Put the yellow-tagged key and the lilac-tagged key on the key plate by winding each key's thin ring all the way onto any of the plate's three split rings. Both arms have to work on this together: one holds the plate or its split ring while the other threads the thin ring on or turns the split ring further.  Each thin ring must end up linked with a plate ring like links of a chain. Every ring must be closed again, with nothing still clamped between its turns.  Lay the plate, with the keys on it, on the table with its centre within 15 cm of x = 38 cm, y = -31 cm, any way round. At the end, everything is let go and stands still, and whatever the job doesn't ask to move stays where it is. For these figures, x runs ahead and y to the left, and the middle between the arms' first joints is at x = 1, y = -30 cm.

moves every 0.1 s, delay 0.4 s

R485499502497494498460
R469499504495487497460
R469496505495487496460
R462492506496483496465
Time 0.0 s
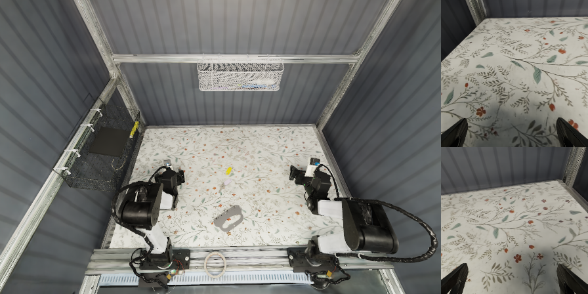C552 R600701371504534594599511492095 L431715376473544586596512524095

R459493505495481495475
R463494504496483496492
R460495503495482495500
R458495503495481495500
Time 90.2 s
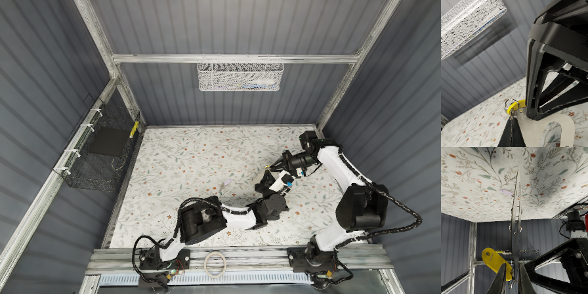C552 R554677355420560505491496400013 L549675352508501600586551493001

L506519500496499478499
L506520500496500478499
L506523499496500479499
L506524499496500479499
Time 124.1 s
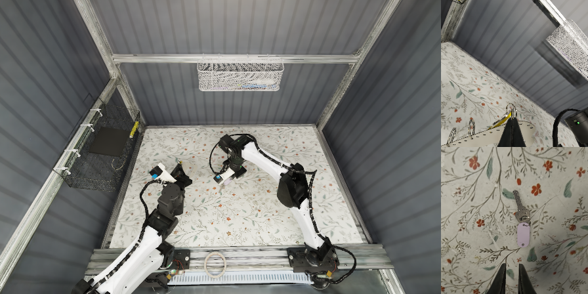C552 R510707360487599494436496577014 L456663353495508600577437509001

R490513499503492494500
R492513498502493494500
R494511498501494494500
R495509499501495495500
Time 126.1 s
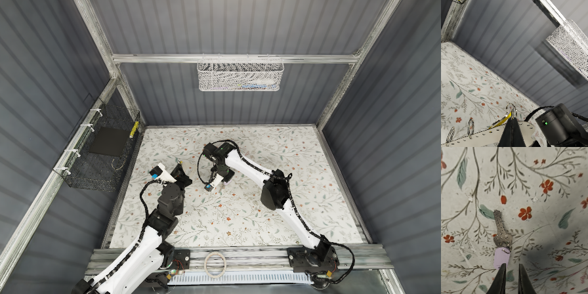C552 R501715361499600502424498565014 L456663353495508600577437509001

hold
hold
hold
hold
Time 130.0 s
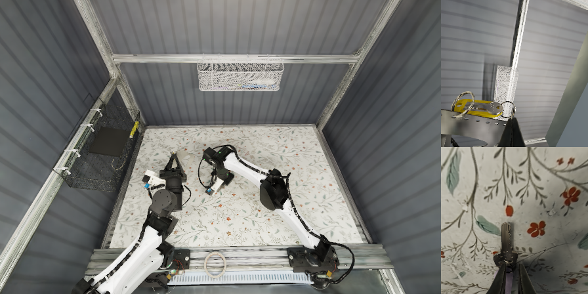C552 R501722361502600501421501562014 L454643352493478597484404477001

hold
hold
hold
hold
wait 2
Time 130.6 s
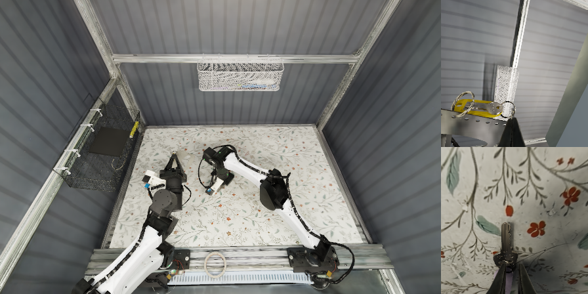C552 R501722361502600501421501562014 L454644352493478597484404477001

R501497500
R501495500
R501495499
R500495500
R500495501
R499495501
R499496501
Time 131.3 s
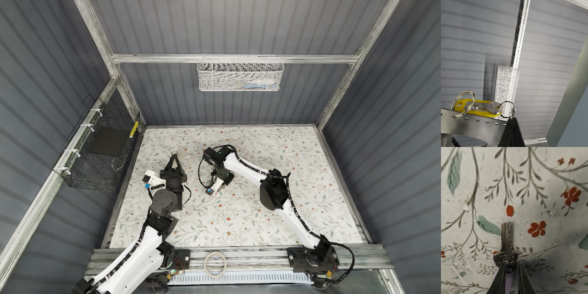C552 R502722360502600500421501562014 L455644352493478597484404477001

R499496501
R499496501
R499497501
R499498501
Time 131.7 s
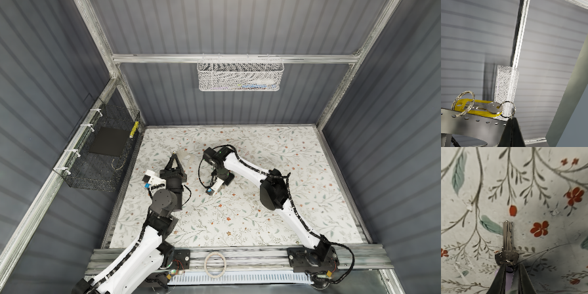C552 R502722360503600500421502562014 L455643352493478597484404477001

hold
hold
hold
hold
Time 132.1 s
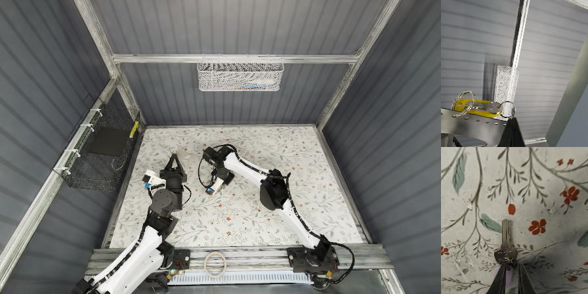C552 R502721360502600500421501562014 L455643352493478597484404477001

R505501500500496500522
R509501500500492500522
R511500500500490500512
R508495502501489502500
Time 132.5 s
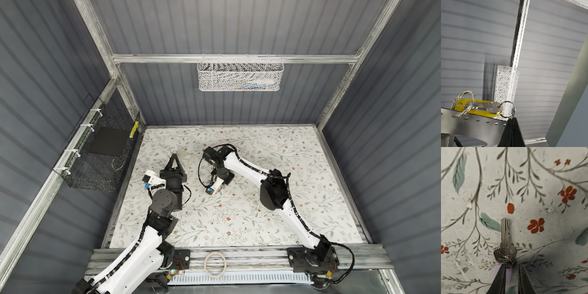C552 R502721360502600501421501562014 L455643352493478597484404477001

R505493505502490503500
R504495506502493503500
R502498506502496502500
R501499505502498502500
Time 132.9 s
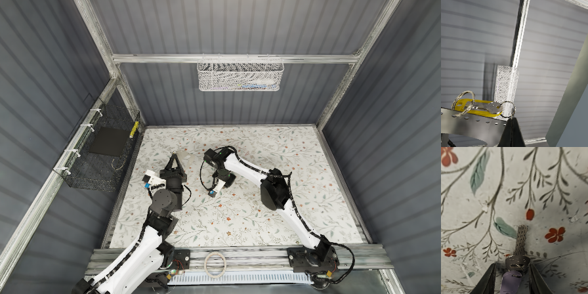C552 R504723358504600498417504555035 L455643352493478597484404477001

R500500504
R501501503
R501500503
R501500503
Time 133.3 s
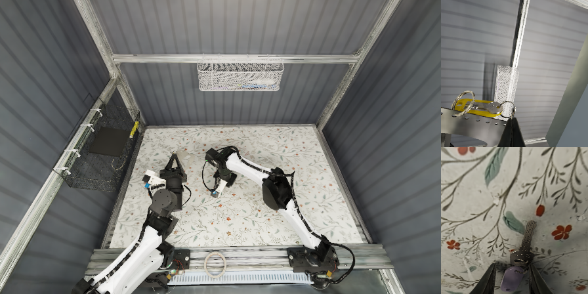C552 R505722359504600499414504551035 L455643352493478597484404477001

R501500503
R501500503
R501500503
R501500503
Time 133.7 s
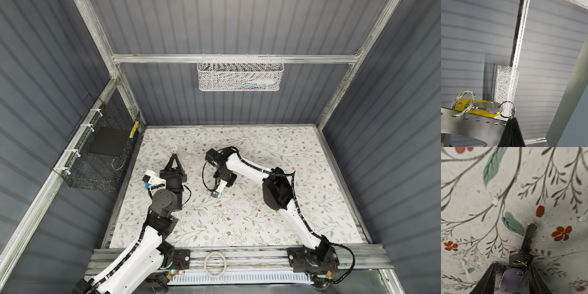C552 R505723359503600499414503550035 L455643352493478597484404477001

R501500503
R501500503
R501500503
hold
hold
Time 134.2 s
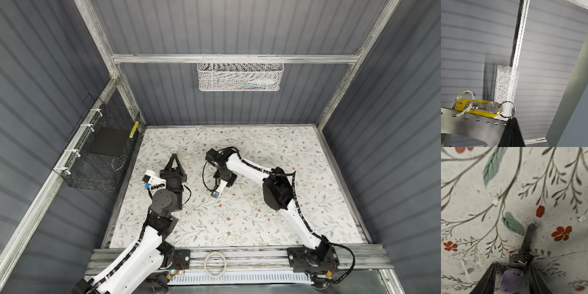C552 R505723359502600500413502550035 L455643352493478597484404477001

hold
hold
hold
R501499498499504500500
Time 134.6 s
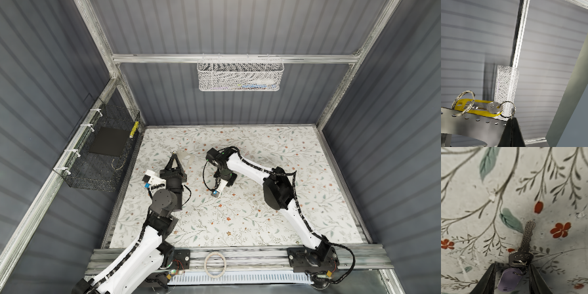C552 R505723360502600501414501550035 L455643352493478597484404477001

R502499498499509500500
R503499497500514500500
R504499497500517500500
R504498497500514500500
R502497498500510500500
R503495497500506500500
R503494497500504501500
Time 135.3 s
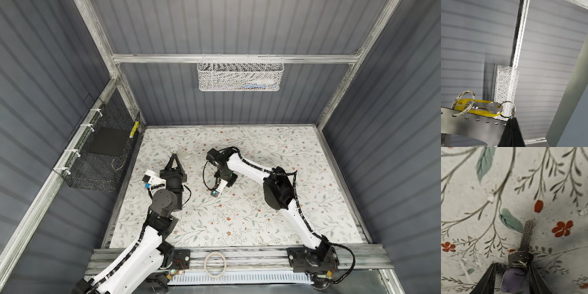C552 R506723359502600500417502556035 L455643352493478597484404477001

R504493496500503501500
R502492497501503501500
R501493498501503501500
R501494498
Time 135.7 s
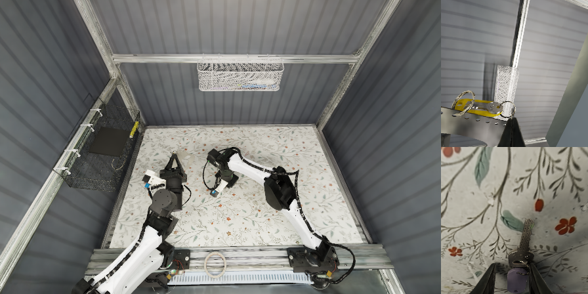C552 R507723358503600499421503562035 L455643352493478597484404477001

R501495498
R501496498
R500496500
R499496500
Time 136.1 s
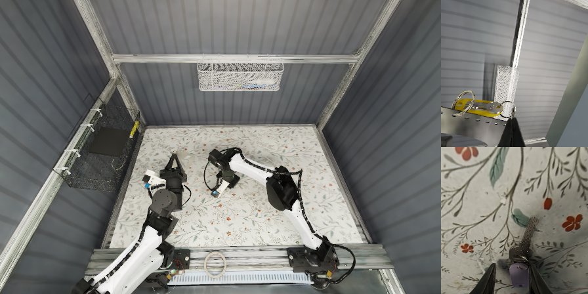C552 R508722357503600499422503562035 L455643352493478597484404477001

R498497501
R498497501
R498497501
R498497501
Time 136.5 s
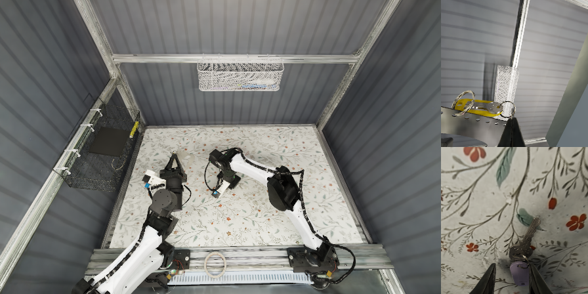C552 R509721356503600499422503563035 L455643352493478597484404477001

R499497501
R499497501
R499498500
hold
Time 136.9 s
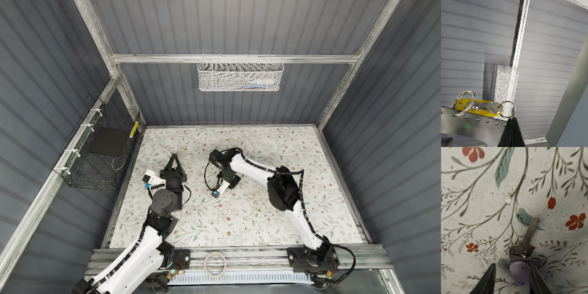C552 R509721356503600499423503564035 L455643352493478597484404477001

hold
hold
R496500501499501498478
R493499502497503497478
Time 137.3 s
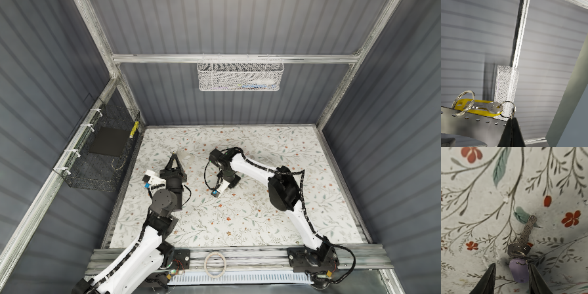C552 R509720356502600500423502564035 L455643352493478597484404477001

R495501501497503496488
R500514497493504492500
R505524491489505488500
R504524492490504489500
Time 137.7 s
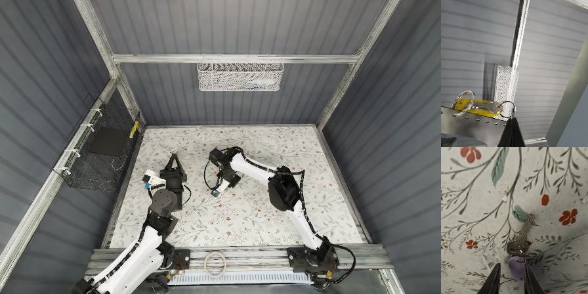C552 R508718357501600501424500565020 L455643352493478597484404477001

R507523489491503490500
R510521486492501491500
R508521488493500493500
R505523490494500494500
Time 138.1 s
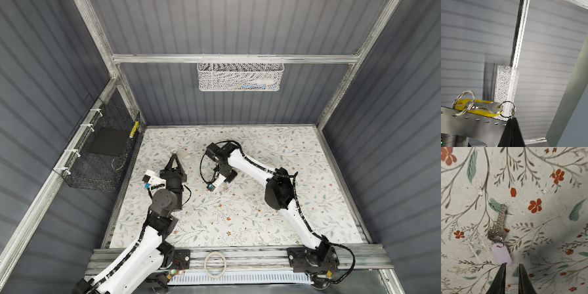C552 R504715361501600502427499568014 L455643352493478597484404477001

R504524491495500495500
R504524491495500495500
R504523492495499495500
R502519494496499496500
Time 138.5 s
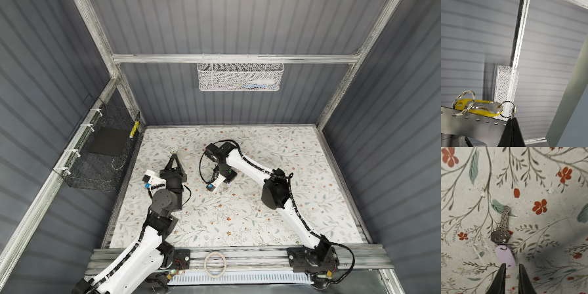C552 R505715360504600499429504570014 L455643352493478597484404477001

R501518494496499497500
R501517494496499497500
R500514495497499498500
R500508496
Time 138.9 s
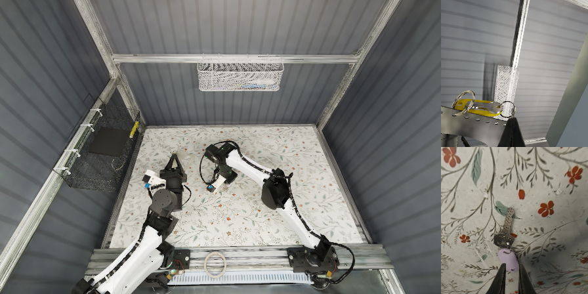C552 R506717359506600497429506570014 L455643352493478597484404477001

R500502497
hold
hold
R499498500
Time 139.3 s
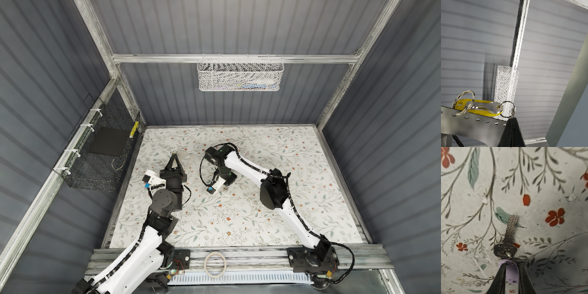C552 R506721358508600495429510570014 L455643352493478597484404477001

R499498500
R499498500
R500498500
R500497501
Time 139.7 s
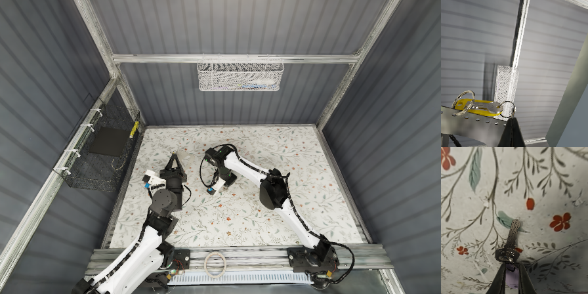C552 R506722358509599494429510569014 L455643352493478597484404477001

R500497501
R500497501
R500497501
R500497501
R500497501
R500497501
R500497501
R500497501
R500497501
R500497501
R500497501
R499497500501500500486
R499498500501500500486
R499500500500500500495
R499503500
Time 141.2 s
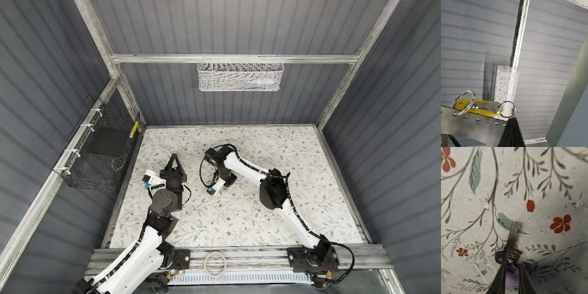C552 R506722358508599494429511569014 L455643352493478597484404477001

R499502500
R499503500
R500504499
R501505498
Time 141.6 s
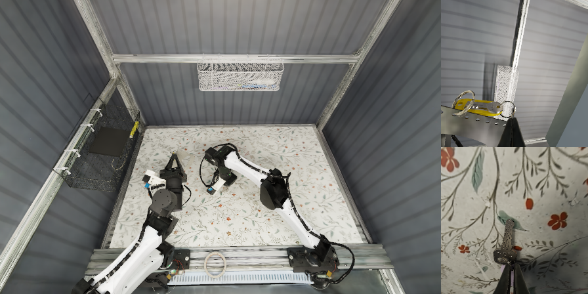C552 R506721358508600494429510569005 L455643352493478597484404477001

R501505498
R501505498
R501505498
R501504498
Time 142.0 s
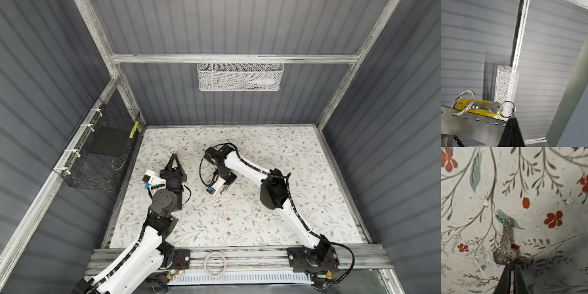C552 R506720358507600495429509569005 L455643352493478597484404477001

R501504499
R500504499
R500503499
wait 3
R501499499505500506496
R501498499510500512496
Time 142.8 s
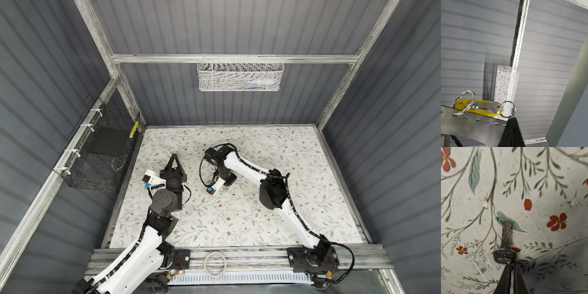C552 R506722358508599494429510569005 L455643352493478597484404477001

R500497500514500517496
R489497509518500523496
R482496516521500526496
R482496516521500527496
R483496516521500528496
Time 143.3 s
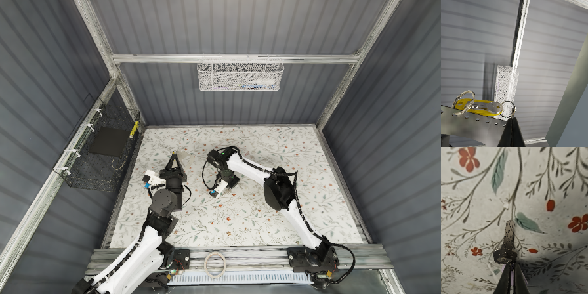C552 R510721354507600495428508569005 L455643352493478597484404477001

R484496515520500528496
R485497515520500527496
R486497513520499526496
R489497512519500525496
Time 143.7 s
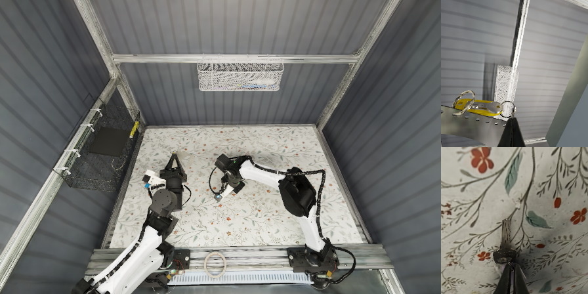C552 R511721353489599511429485569005 L455643352493478597484404477001

R493497510518500524496
R496498509518500523496
R499498508517500523496
R500498507513501516496
